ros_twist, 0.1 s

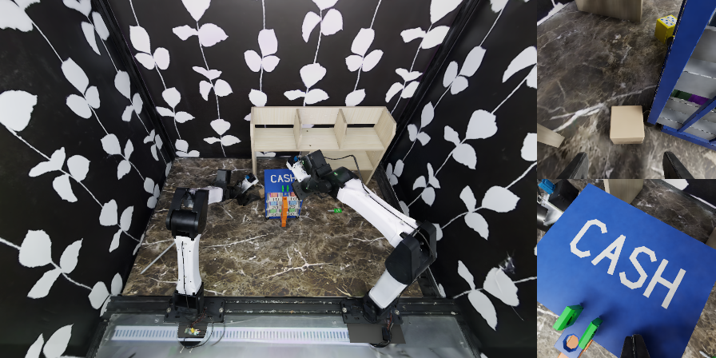R 376 -51 221, 50 35 -79, 57 -82 0, 2. L 478 121 39, 36 -77 -53, -91 -40 -3, 58. Camera -134 55 883, 64 0 -77, 1 -100 1

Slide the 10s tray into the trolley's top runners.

right_twist: {linear: {x: 0.000, y: 0.000, z: 0.004}, angular: {x: 0.00, y: 0.00, z: 0.00}}
right_gripper: {position: 0.003}
left_twist: {linear: {x: 0.002, y: 0.005, z: -0.006}, angular: {x: -0.02, y: 0.01, z: 0.04}}
left_gripper: {position: 0.058}
